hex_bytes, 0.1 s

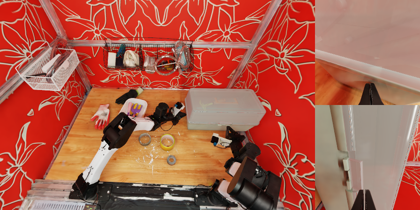R 388 654 387, 3 7 100, -1 -100 7, 2. L 170 714 526, 92 23 30, 31 -1 -95, 0. Camera 794, 0 76 65, 100 1 0

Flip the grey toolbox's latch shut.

7FB7F1808819802801F9A800800800800800800FFF
